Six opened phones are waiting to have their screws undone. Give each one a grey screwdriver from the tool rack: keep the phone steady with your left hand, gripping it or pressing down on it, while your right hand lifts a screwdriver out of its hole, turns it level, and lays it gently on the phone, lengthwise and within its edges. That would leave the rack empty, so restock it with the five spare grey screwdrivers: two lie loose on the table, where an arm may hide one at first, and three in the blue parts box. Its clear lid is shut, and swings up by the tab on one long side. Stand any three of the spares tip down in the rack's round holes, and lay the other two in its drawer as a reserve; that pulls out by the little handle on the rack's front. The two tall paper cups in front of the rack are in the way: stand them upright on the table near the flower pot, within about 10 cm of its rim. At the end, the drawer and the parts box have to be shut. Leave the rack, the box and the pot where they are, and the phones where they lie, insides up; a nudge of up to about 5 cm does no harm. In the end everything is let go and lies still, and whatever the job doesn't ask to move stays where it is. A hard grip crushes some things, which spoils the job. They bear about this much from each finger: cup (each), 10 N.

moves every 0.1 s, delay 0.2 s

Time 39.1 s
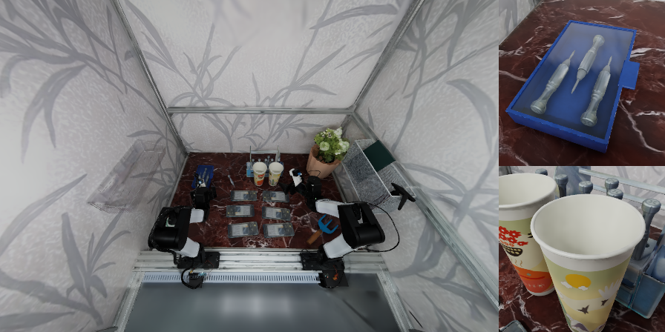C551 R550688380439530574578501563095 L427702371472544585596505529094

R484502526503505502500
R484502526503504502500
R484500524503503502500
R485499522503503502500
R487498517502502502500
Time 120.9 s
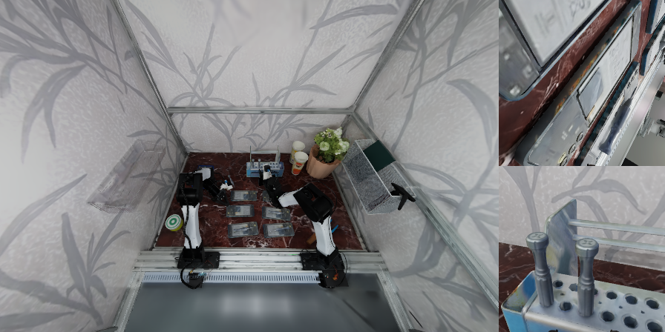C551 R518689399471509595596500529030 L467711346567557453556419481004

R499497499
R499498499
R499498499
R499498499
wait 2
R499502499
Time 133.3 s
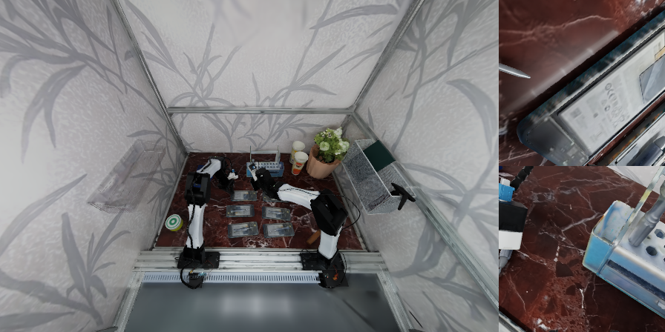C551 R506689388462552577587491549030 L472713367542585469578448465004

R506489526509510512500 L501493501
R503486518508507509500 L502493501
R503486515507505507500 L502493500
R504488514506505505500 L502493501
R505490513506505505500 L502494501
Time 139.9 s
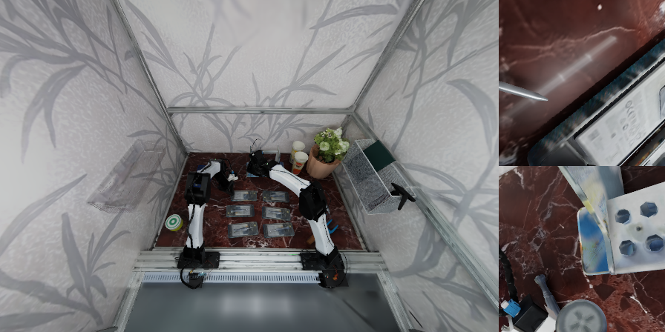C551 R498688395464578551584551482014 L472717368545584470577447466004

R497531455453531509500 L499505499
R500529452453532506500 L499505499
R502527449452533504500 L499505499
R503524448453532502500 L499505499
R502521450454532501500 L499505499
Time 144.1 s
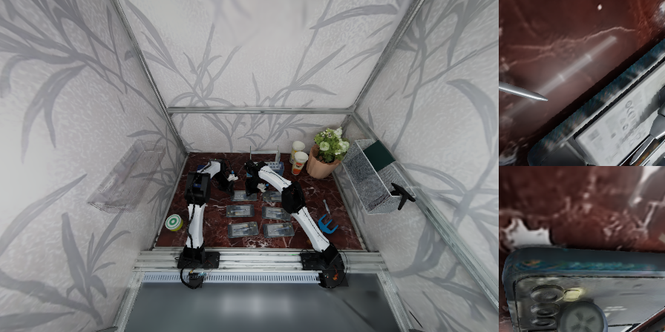C551 R495718368464591478524486404014 L472717368545584470577447466004

R500498500 L499505499
L499505499
R501500498 L499505499
R501500498 L499505499
L499505499
L499505499
L499505499
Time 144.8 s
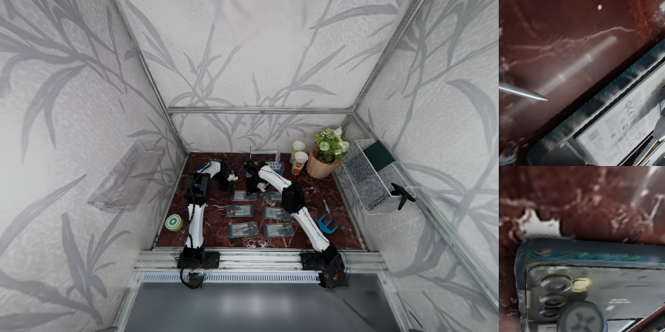C551 R495717368464591479524487404014 L472717368545584470577447466004

R500500499500500500514 L499505499
R500501499500500500512 L499505499
R500501499500500500508 L499505499
R500503500 L499505499
R500504500 L499505499
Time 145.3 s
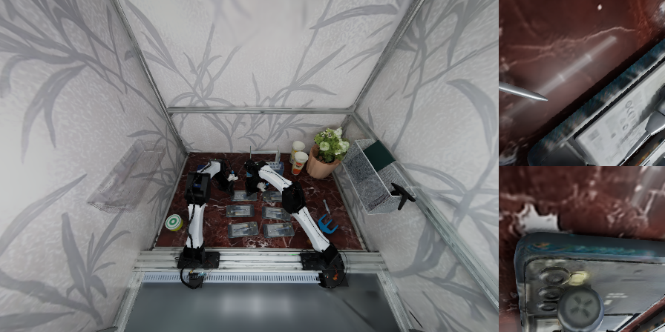C551 R495716368464591479524488404025 L472717368545584470577447466004

R500504500 L499505499
R500495499 L499505499
R501484500 L499505499
R500473501 L499505499
R499465502 L499505499
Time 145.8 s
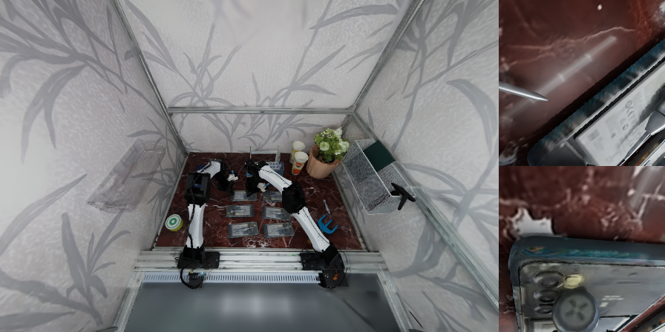C551 R495716368464591479524487404025 L472717368545584470577447466004

R502477500501499499500 L499487502501501501500
R508503494499498496500 L499469504503501501500
R516521489498495490500 L497458507505500504500
R515508496504492491500 L494449508506499507500
R509488508512490495500 L486453516513497516500
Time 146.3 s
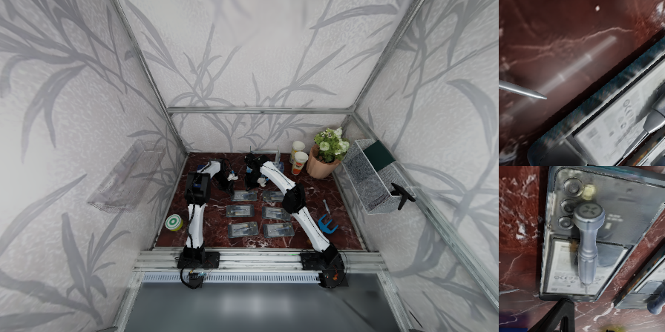C551 R496707368465592480525489404025 L471715369544585471578448465004

R508483512515489495500 L479457525520495525500
R514489512519485491506 L472465531525494533506
R521497510522480486506 L470473536529494538506
R526499510526476482507 L469477540532493540509
R525497516530474482500 L467478542533493541506
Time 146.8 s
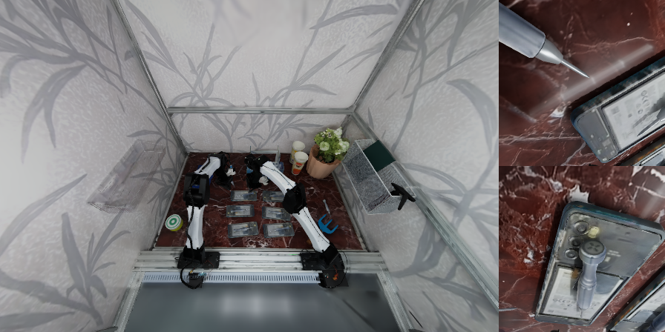C551 R501705370475596490536499407031 L465710376520597486590477462009

R523495522533473483507 L465479545534492542508
R521494526534473483505 L465478547535493542505
R519492532536471482508 L465477547535493543508
R516491537538470481505 L466475548535493543506
R514488542541467479507 L467475547536493543508
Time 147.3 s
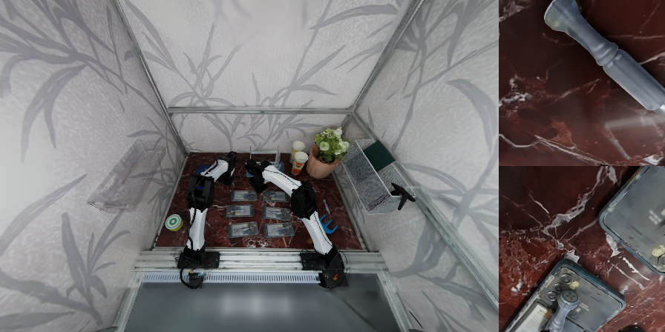C551 R513705371498598518568515428042 L455712388466592518587538467023

R513485545543466478505 L468479544534493542505
R511481547545465477507 L471482537531493539507
R509477549546466477505 L475479535529494535500
R507476547544469479506 L482478527523496526500
R504475545541472481500 L489478519517497518500
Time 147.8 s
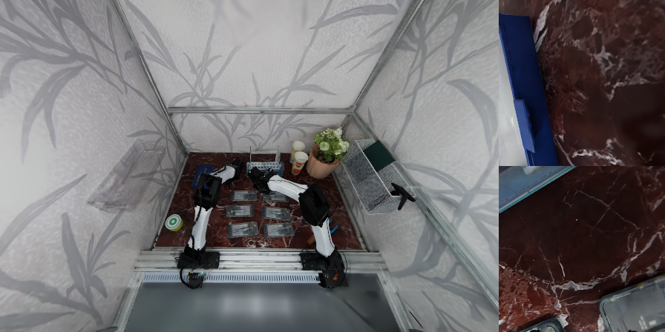C551 R522707378505582557595513472053 L445715399431561539561578486033

R503477540535478486500 L495476513513498512500
R502477535530483489500 L498476509510499508500
R503479529523489494500 L499478507508499506500
R503482522518494497500 L500480505506499505500
R500482517513497499500 L500480505506499504500
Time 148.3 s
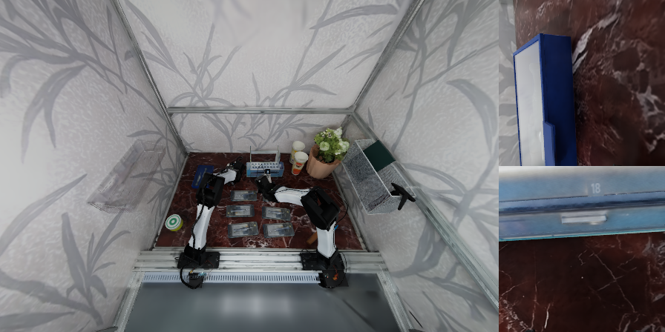C551 R526709385500564577600501500055 L443715402425551542553585493033

R498482514510499500500 L501481505506499504500
R498483513509500501500 L501482505505499503500
R499485511508501501500 L502484504505500502500
R500486511507501502500 L501487504504500500500
R500487510506502501500 L501489504503500499500
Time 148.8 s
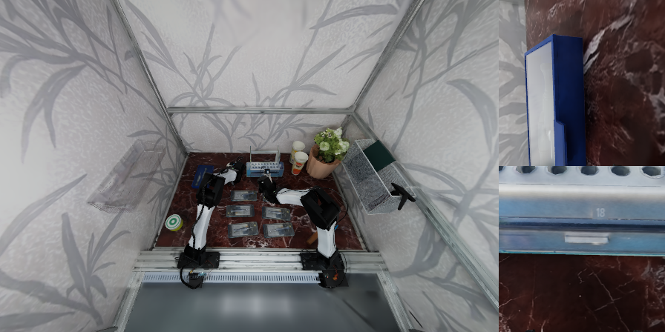C551 R525707387497560580600499504055 L442712402423546543549587496033

R500489508505502501500 L501491503
R500492506504501501500 L501491502
R499494504503500501500 L500492501
R499496503 L500493501
L500495501
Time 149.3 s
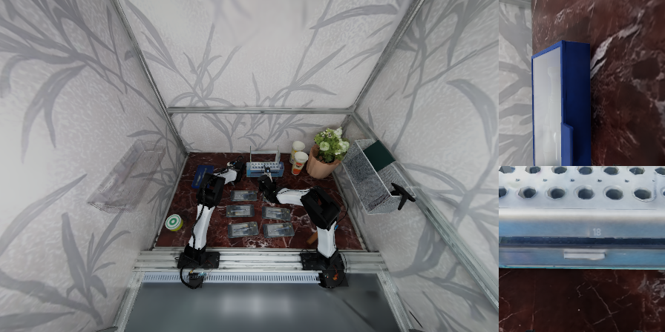C551 R526704389498555583600500503055 L443711403423545544549587497033

hold
hold
L500502499
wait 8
R499506505497500500500 L497503502
R498512510495499500500 L493504503501501500500
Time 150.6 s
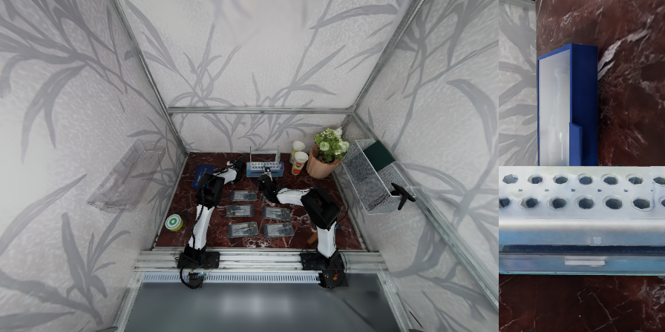C551 R526704389498555584600500503055 L443709403423545544550587498033

R498519519493499500500 L488507503
R498531523491498499500 L483510502
R499540520489498497500 L477510501
R499541514489497496500 L476507502
R498533512491497496500 L478503502
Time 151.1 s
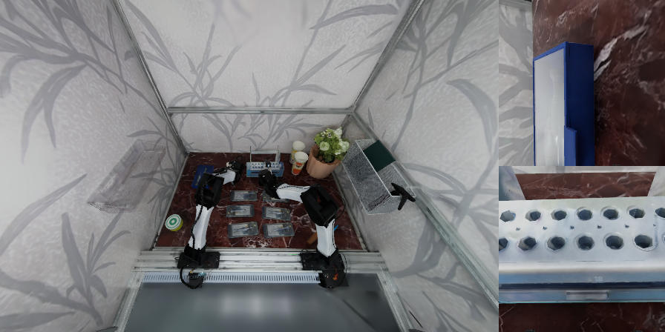C551 R526703398497556583600503501055 L439712403423546545550587497033

R497527513493497497500 L480500503
R497524513494498498500 L482499502
R498525511495499498500 L483500501501501500500
R499525504495499497500 L489501501
R499525499494498497500 L494501502
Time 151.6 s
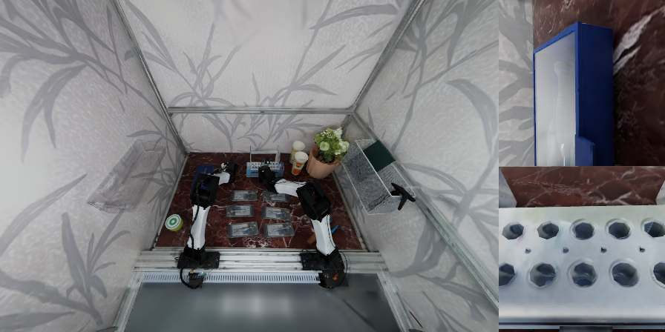C551 R525706405497558581600503502055 L431713403423546545550587497033

R499523498495499497500 L498501501
R499522499495499498500 L498501500
R499522498496499498500 L498502500
R499522498496499498500 L498502499
R499519498496499498500 L497495498
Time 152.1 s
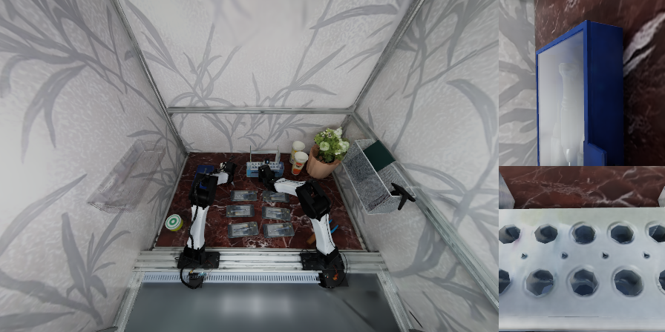C551 R525707405497559581600502502055 L430713403423545545549587497033

R499511499 L496488498499500499500
R499503500 L496479499
L496475499498500498500
L493473500498500497500
L489471501498500495500
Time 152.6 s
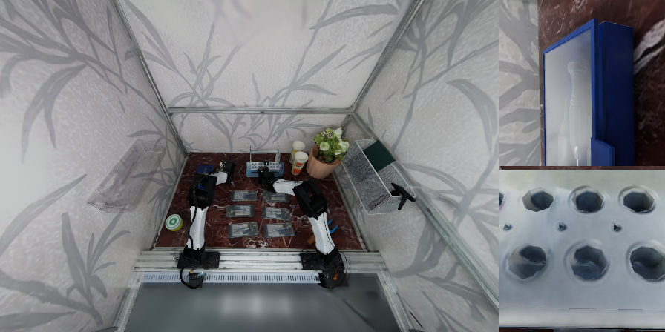C551 R525712405497562578600500503055 L430709403425547546551586496033

L481467502498500493509
L474465502498500492509
L469464503498500491511
L467464503498501491507
L466466504498501493508
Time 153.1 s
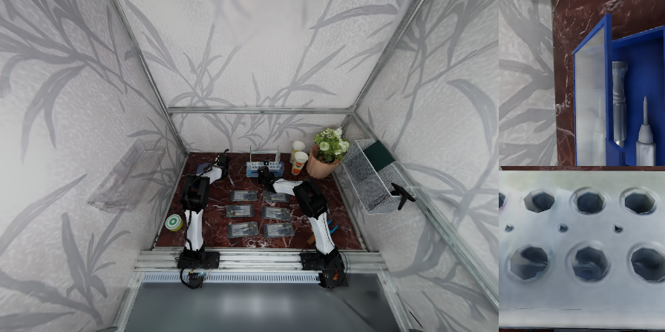C551 R525712405497562578600500503055 L423697403429554545559581496044

L464468504498502495505
L465474504499502499506
L466478505499502501500
L467484505500502503500
L467486508501502503500
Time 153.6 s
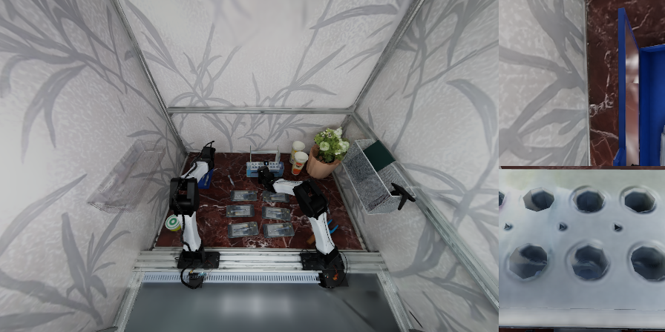C551 R525712405498562578600500503055 L407686403432559544564577496055

L468489507502501503500
L469491506503500502500
L481493506503500501500
L492494506
L500495507
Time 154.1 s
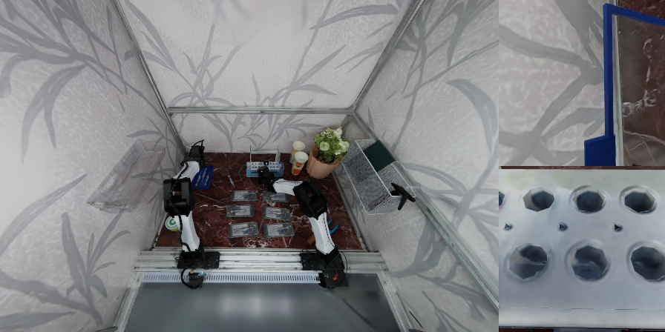C551 R525712405498562578600500503055 L394684403430557543562578496055

L503496507
L502496507
L502496507
L502496506
L502496505
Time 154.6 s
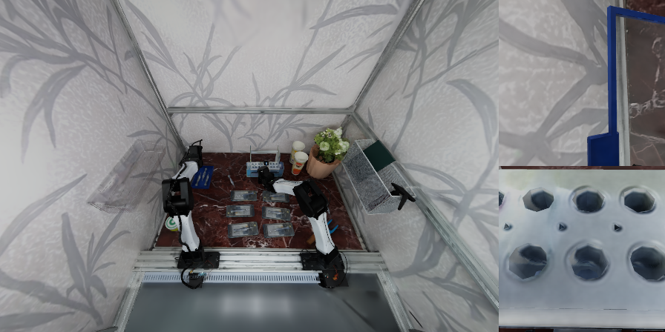C551 R525712405498562578600500503055 L394684404430557543562579496055

L501498504
L500500502
hold
L500503500
L500503500
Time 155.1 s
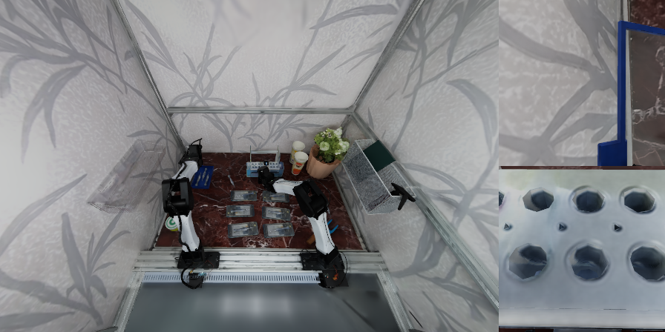C551 R525712405498562578600500503055 L394682405430556545562579498055

L500503500
L500503500
L500503500
L500503500
L500502500
L500503500
L500503500
L500503499
L500503499
L500503499
L500503499
L500503499
R500500500500500500495 L505492499500499500500
R500500500500500500495 L510482498501498500500
R500499495501500500490 L519476497
R500499491501500501490 L527475494501497500500
R501499484501501501490 L536483490499497498500
R501496480501501501490 L540490487498497496500
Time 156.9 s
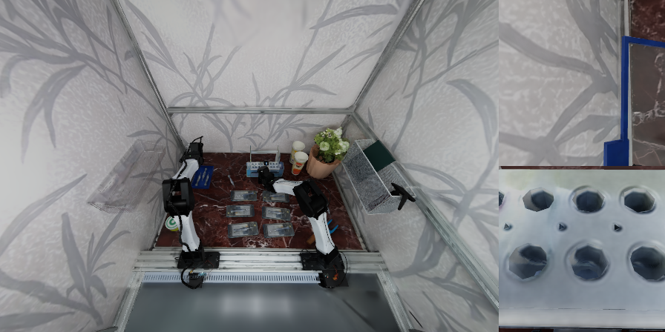C551 R525713404498563578600500503043 L399678406431556546562578498055

R500489480503501502490 L539504483494495486495
R496484480505501503490 L536518480490494476495
R496484482505501503490 L530534479486493466490
R497487483504501503492 L527551475481493459491
R498489490503502503500 L525561472478493455490
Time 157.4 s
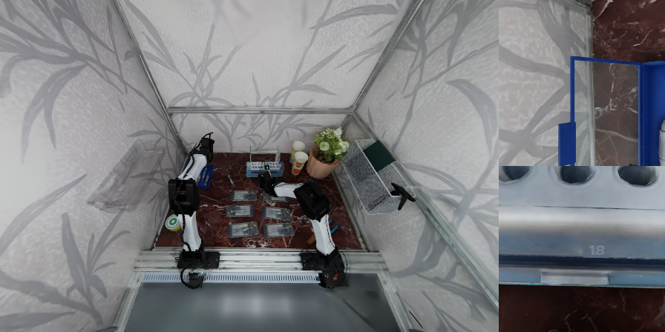C551 R527715396498565576600498504025 L415676406442569544575566496048

R499489495503502503500 L523561471477493454490
R499489498504502503500 L522554472479494457490
R499490498503502502500 L523548475481494459491
R499490498503502502500 L519536479485495469492
R499490498503502502500 L513526484488496478495
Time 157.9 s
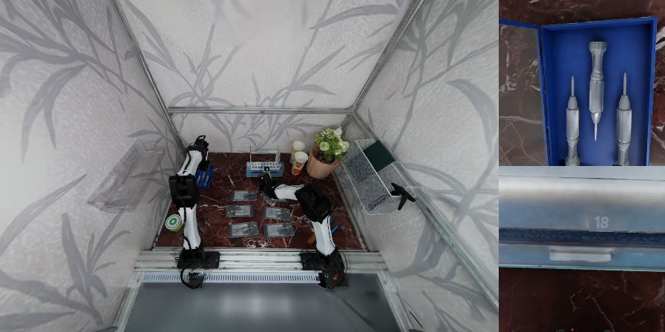C551 R527715394498564577600498504021 L421697400483596522598519493030

R499491498503501502500 L509513487492498487500
R499494499 L507505490495499492500
R500498500 L505501491496499495500
L502500491497499497500
L501500491497498497500
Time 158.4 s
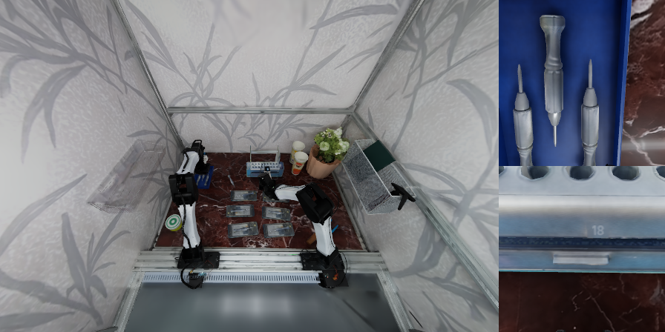C551 R526712394498562578600500503021 L423704399498599516600503495025

L500500491497498498500
L500501491497499498500
L500500493497499499500
L500500495
L500500496
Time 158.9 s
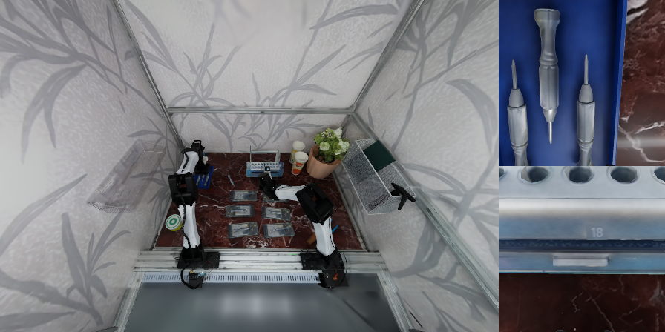C551 R526712394498562579600500502021 L423704397500599513600500496025

hold
hold
hold
R499501506499500500537 L500509503502500500500
R499500512499499499537 L499518507
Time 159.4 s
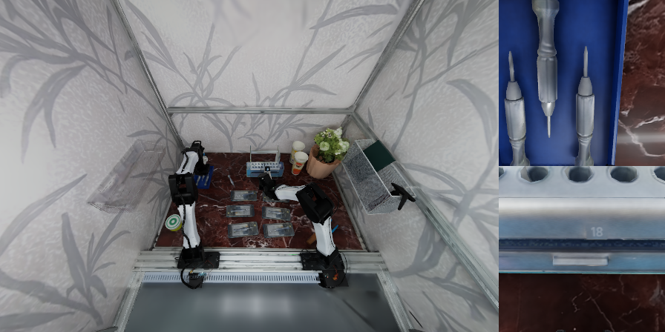C551 R526712394498562579600500502021 L423704397500599512600500496025

R499499519499499499521 L499524505
R497501523 L499525507503500501500
R500509524497499498500 L499521505
R502518521495499497500 L499511507
R501521516495498497500 L499504510503500501500
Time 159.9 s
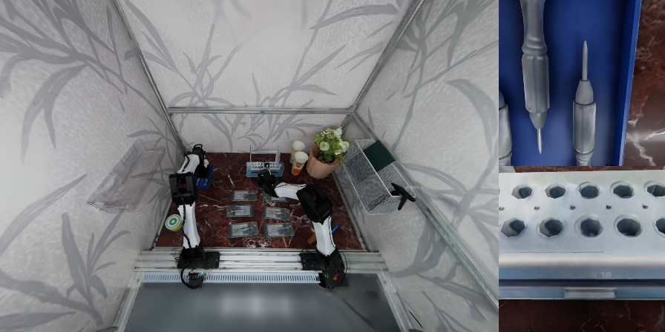C551 R525707400497558581600503502058 L424712394501600509600499496025

R500519514495498497500 L499503508
R500516509496498498500 L499503506
R500514506496498498500 L499503506
R500514503496498498500 L499507507
R500514502496498498500 L499511508
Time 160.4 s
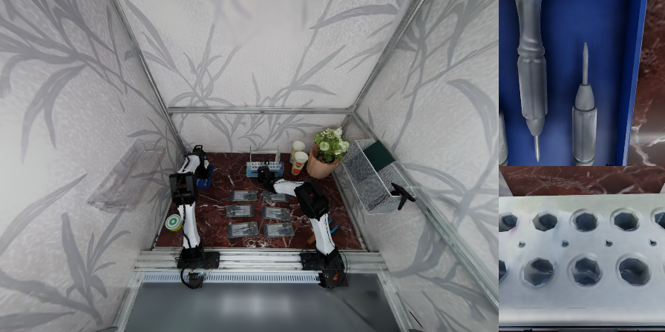C551 R525709405498559581600502501058 L424713396501599511600500496025

R500514503496498498500 L500513507
R500514503496498498500 L500513505
R501513502496499498500 L500510504
R501509500497499498500 L500510501
R501508499 L501510499
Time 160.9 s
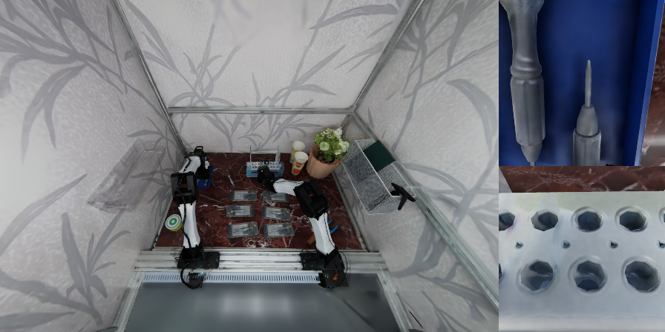C551 R525710406497560580600501502058 L423716398501599512600500496025

R501508499 L501509497
R501508499 L501507497499501500495
R502507499 L501506497499501500495
R502507498 L501506496498501500490
R502504498 L501505496498500500490
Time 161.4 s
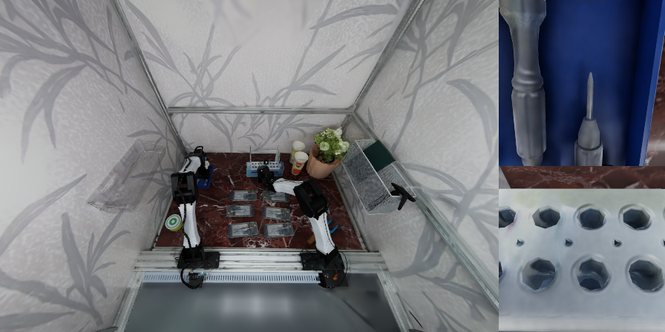C551 R524711406497561579600501504058 L423717398500599514600500496021

R499494499 L501505497498500500492
R498489500503500502500 L501505497498500500493
R498489500503500501500 L501504497498500500495
R498489500503500501500 L501504497498500500495
R498488501503500502500 L501504497499500500505
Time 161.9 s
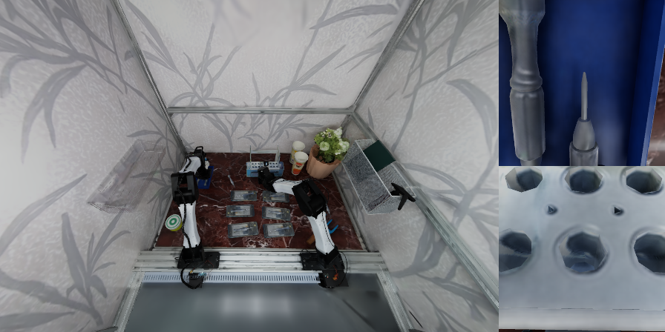C551 R526715405498564577600499503058 L423717398500599514600500496013

R499487503503501502500 L501504498
R499488503503501502500 L500504498
R499489503503501501500 L501504497
R499492502 L501504497
R500496501 L501504497
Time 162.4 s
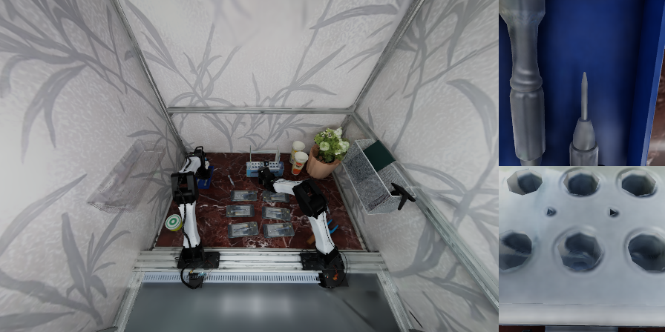C551 R526713405497563578600500503058 L423717398500599514600500496014

L500504497
L500504497
L500504497
R500501500500500500495 L501504497
R499501500500500500495 L501504497
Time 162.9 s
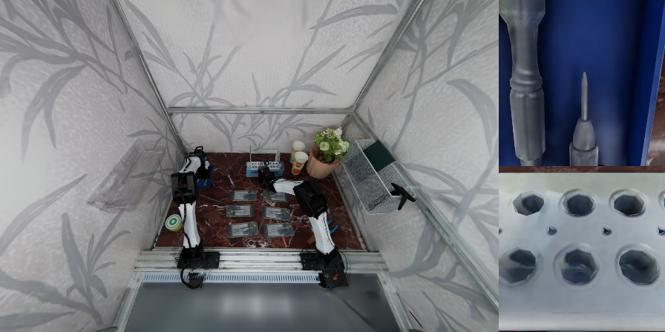C551 R526712406498562579600500502058 L423717398500599514600500496014

R499501500500500500490 L501504497
R500501500500500500490 L501504497
R499501500500500500490 L500504497
R499501500500500500490 L500504497
R499501500500500500490 L500504497
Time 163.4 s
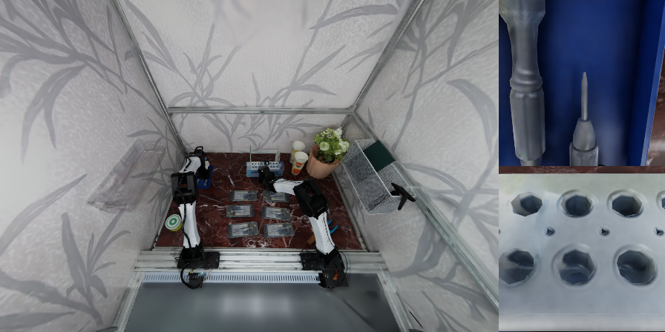C551 R526712406499562579600500502043 L423717398500599514600500496014

R500501500500500500490 L501504497
R501501501499500500490 L501504497
R501501501499500500495 L501504497
R501501501499500500495 L501504497
R500500496500500501495 L501504497
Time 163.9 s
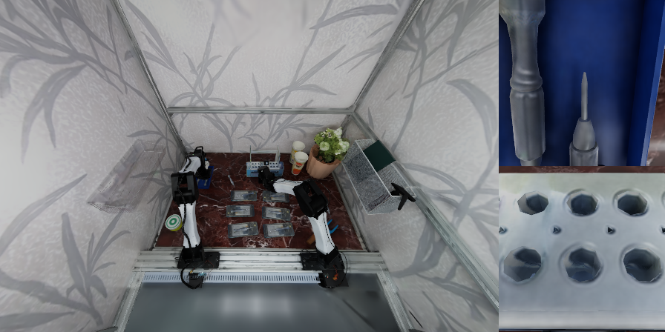C551 R526712406498562579600500502037 L423717398500599514600500496014

R500500491500500501505 L500504497
R501500484 L500504497
R502501479 L501504497
R502500477 L501504497
R502501477 L500504497
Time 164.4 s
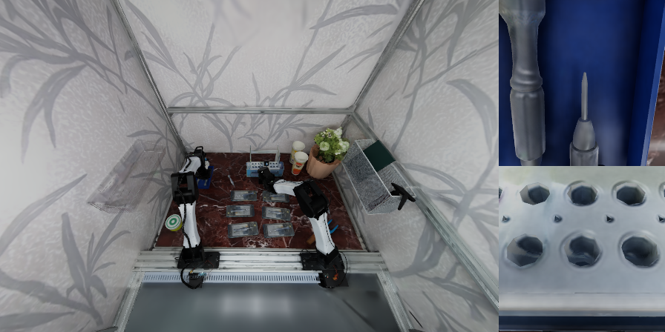C551 R526712403498561579600500503037 L423717398500599514600500496014

R502501478 L500504497
R502501479499500500500 L501504497
R502502486 L501504497
R501501491 L501504497
R501501495 L500504497
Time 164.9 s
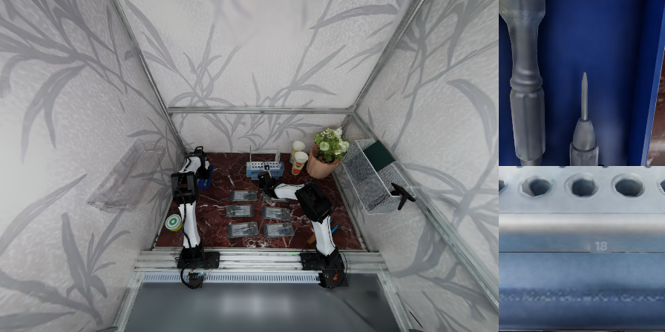C551 R526712396498561579600500503037 L423718398500599514600500496014

R501501495 L501504497
R501501495 L500504497
R501501495 L501504497
R501501495 L500504497
R501501496 L501504497
R501501498 L501504497
L501504497
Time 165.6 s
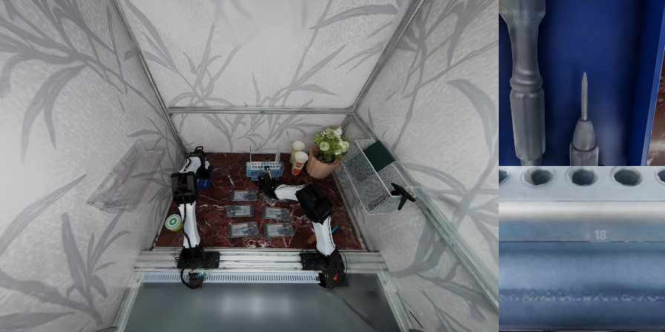C551 R526712394498562579600500503037 L423718398500599514600500496014

L500504497
L500504497
L501504497
L501504497
R501501499500500500516 L500483497500501500500
R501501500500500500516 L500463498502500500500
R501498493499500500511 L500449497502501501500
R501494487 L500436498504501501500
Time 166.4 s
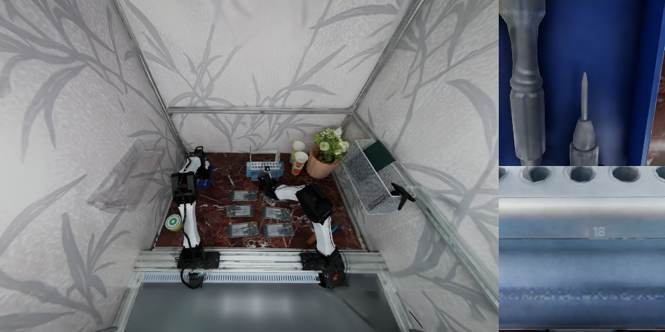C551 R527712394498562578600500502052 L423717397501599511600500496014

R501488478499500499500 L508426502507506502500
R500482473498500498500 L516421501510511503500
R507479470495498498500 L538427500512522506500
R517479467491497497500 L560436499513531507500
R542492465481496496500 L573441501514535508500
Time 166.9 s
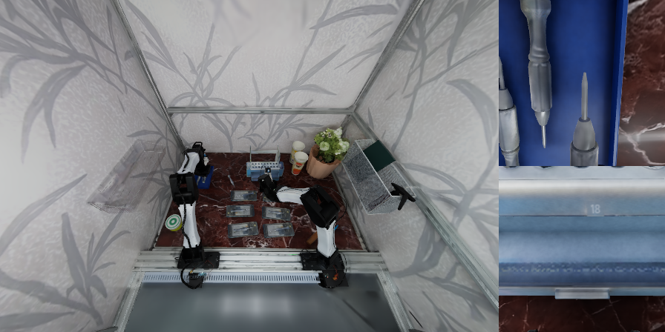C551 R526706385497563577600501504052 L426703397500599513599501490014

R559505464473494495500 L573446502514536508500
R576516464467494494495 L565449505515534508500
R580521460464492493495 L559449507517532508500
R574517459464490494493 L561458509517534507500
R570511461466488496500 L565466511517535507500
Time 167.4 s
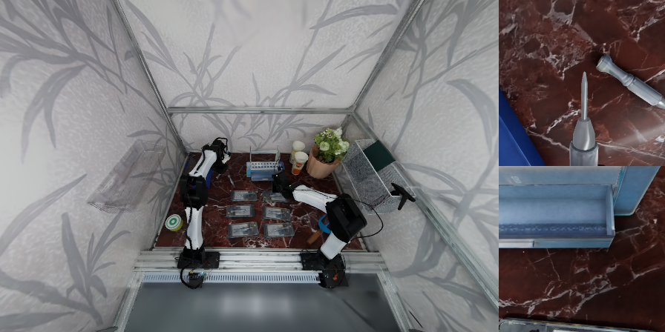C551 R551700375499580560600500502048 L458694395500598520584511446014

R570509461466488497495 L574469512519539507500
R570505463467488498500 L582472513520542507500
R570503463467488499500 L587481513519544507500
R571505461465488499500 L589491512518544508500
R570511459464489500495 L581498511515539507500
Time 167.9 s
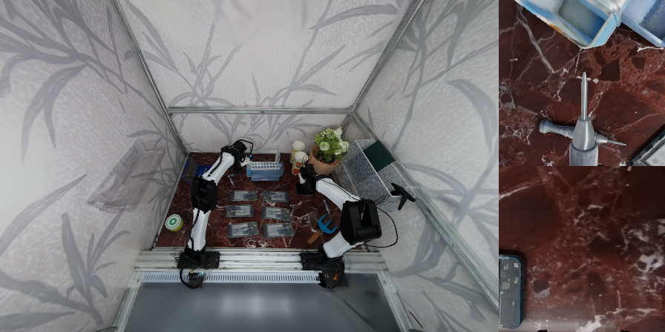C551 R584701364502596527600497503042 L487691395505595532546526415014

R569515457462490501495 L572500509514535506500
R558515460466491502500 L550494510512524503500
R549512466471493502500 L533488510510515500500
R533510473478494502500 L516481511509507498500
R522508480483496503500 L508477512508503497500
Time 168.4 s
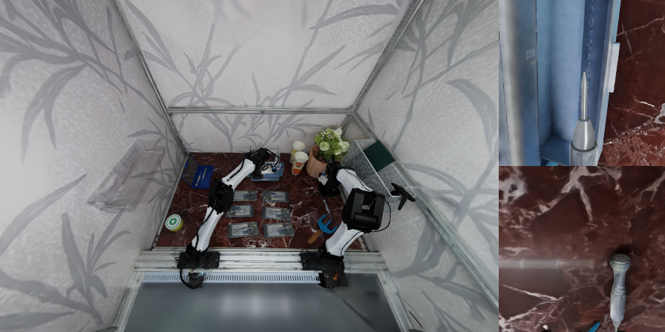C551 R614703354503600493600497503037 L514699394512593535505534406014

R509507486488496503500 L506478510507502497500
R503506491490496503500 L506478510507502497500
R500506492492496503500 L505479509507501497500
R500506493493496503500 L505480509506501497500
R499506493493497503500 L505481508506501497500
